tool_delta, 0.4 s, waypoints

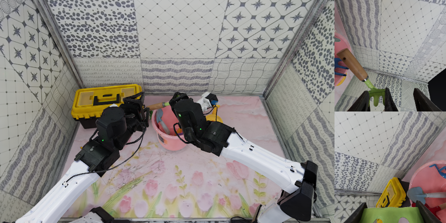R 54 530 476, -13 29 95, 47 86 -20, 72. L -80 498 442, 36 13 92, -15 -97 20, 67. Camera 889, 0 78 63, 100 0 0

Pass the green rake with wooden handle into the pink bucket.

R500499521486496429460 L500490505505501501501
